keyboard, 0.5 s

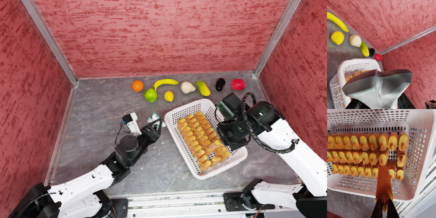R 216 667 304, -11 98 17, 39 20 -90, 5. L -37 666 382, 52 9 85, 45 -87 -19, 41. Camera 890, -1 83 56, 100 2 0

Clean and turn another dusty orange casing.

R> a57 r5 w36 i8 q8 j5 x5 L> x11
